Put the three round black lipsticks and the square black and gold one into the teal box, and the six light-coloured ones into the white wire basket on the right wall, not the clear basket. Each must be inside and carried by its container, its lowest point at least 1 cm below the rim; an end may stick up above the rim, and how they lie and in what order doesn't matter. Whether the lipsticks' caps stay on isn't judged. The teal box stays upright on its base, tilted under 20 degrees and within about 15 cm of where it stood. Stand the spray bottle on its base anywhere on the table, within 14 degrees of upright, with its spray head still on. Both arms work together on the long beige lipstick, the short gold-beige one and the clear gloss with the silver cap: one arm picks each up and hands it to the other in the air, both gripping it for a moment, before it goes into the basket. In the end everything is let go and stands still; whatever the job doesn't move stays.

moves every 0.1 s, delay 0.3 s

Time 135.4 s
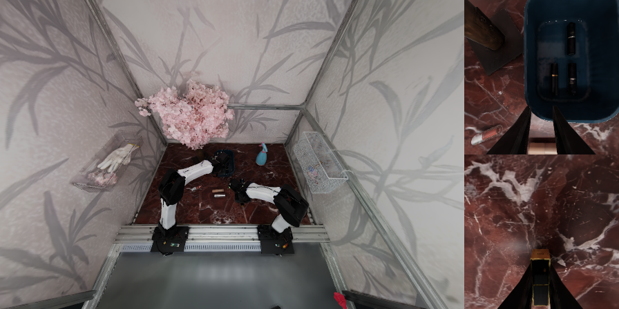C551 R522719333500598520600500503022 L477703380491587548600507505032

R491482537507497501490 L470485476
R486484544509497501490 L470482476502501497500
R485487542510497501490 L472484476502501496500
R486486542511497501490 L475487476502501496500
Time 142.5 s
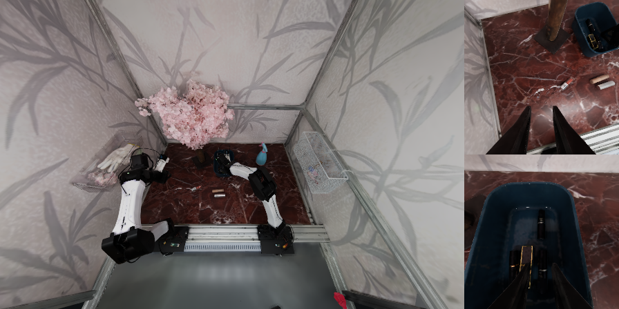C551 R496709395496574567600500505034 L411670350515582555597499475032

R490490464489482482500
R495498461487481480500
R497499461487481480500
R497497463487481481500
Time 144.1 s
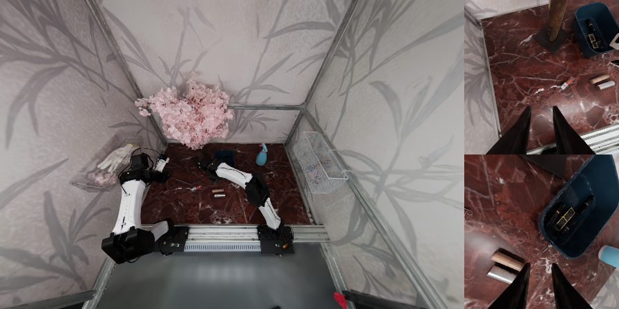C551 R483699362506592540559464573034 L411670350515582555597499475032

R501514465486475482500
R502515465486475482500
R504511474489482486500
R505511476489483487500
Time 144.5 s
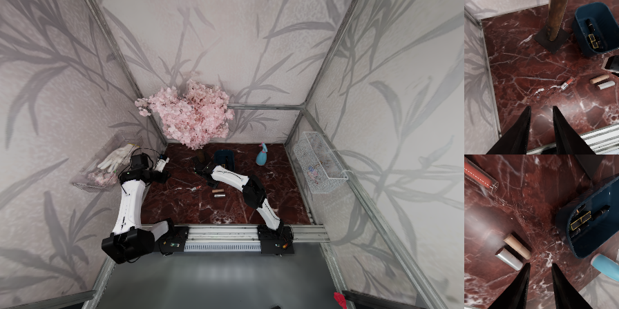C551 R480701353510594534535465587034 L411670350515582555597499475032

R505510477489484488500
R504510477490484488500
R504510480491487489500
R506509481492489490500
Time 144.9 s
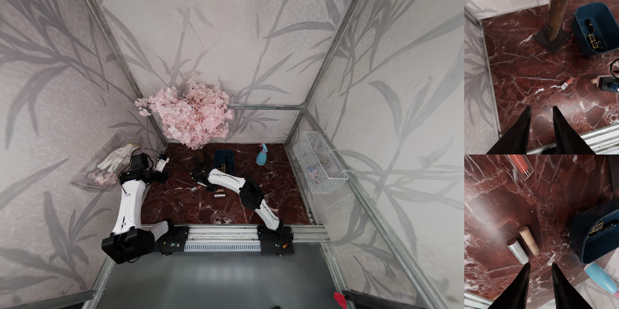C551 R479702347513595529516469594034 L411670350515582555597499475032

R507508483492490491500
R507508483492490491500
R507508482492490490500
R506509481492490490500
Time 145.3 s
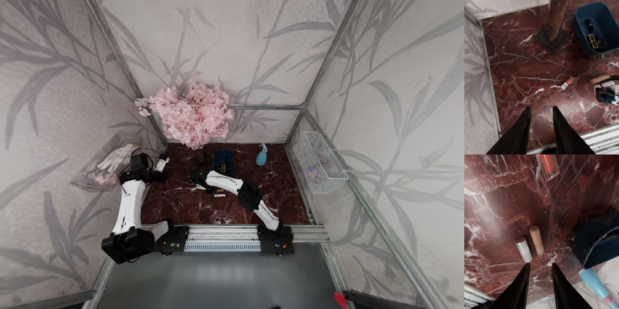C551 R478704344514595527504472596034 L411670350515582555597499475032

R506509482492491490500
R508507485493493491500
R509506488494496493500
R510505490494497493500
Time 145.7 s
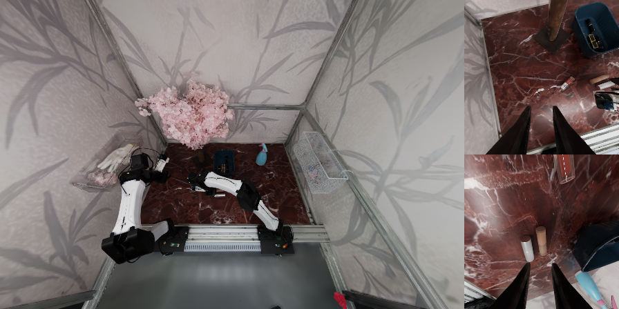C551 R477705341516595526495475597034 L411670350515582555597499475032

R510505491495498494500
R510504491495498494500
R509504491495499494500
R509505492495499494500
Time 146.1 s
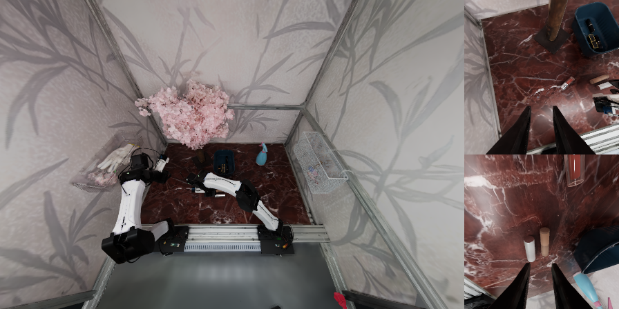C551 R477705341516595525492476597034 L411670350515582555597499475032

R506504494497499496500
R503502496498500498500
R501499498
hold
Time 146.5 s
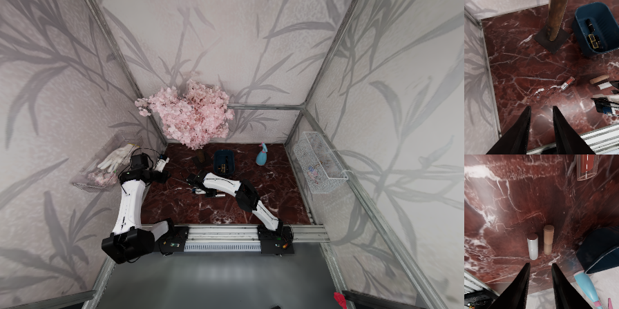C551 R479706339520595522490480598034 L411670350515582555597499475032

hold
hold
hold
hold
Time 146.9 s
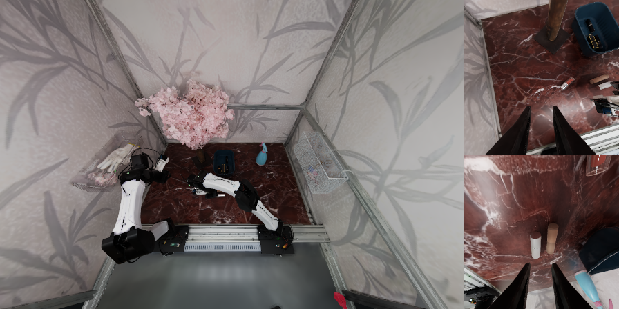C551 R479706338521595521490481598034 L411670350515582555597499475032

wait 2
R500508502
R500517502
R501525502
R502528502
R500522503
R499519503
R499518503
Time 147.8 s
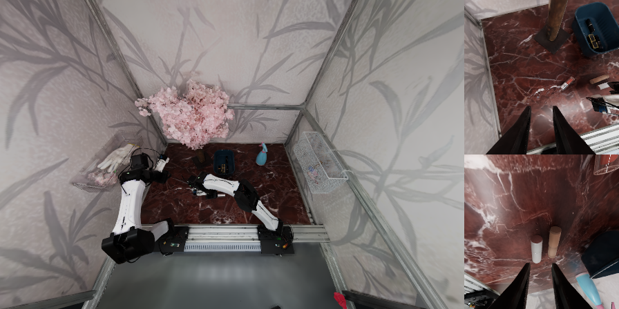C551 R480711338522595520490481598035 L411670350515582555597499475032

R502519502
R502518502
R502517502
R502516501
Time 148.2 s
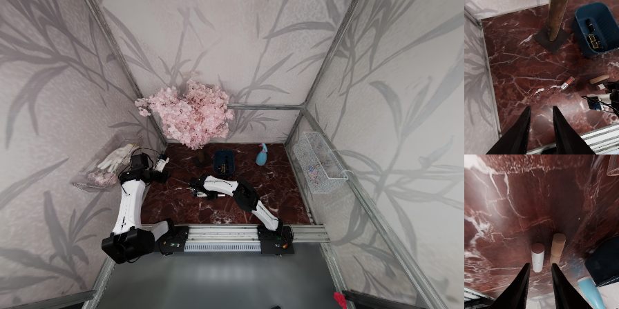C551 R479715338520596521490481598035 L411670350515582555597499475032

R503517501
R504516501
R503513501
R503510501
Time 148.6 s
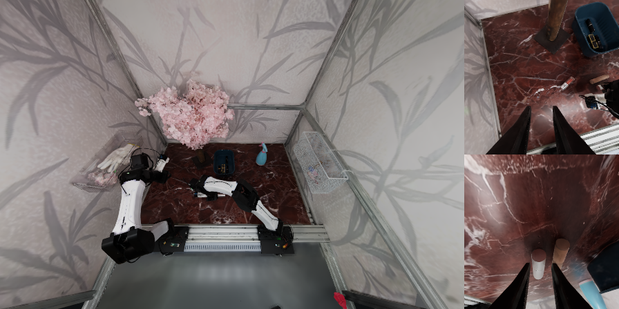C551 R479718338520596521490480598035 L411670350515582555597499475032

R503509501
R504508501
R504508501
R504507500
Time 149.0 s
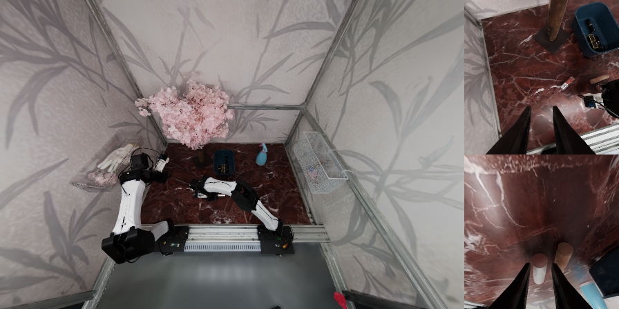C551 R479719338520596521490480598035 L411670350515582555597499475032

R502504500
hold
hold
hold
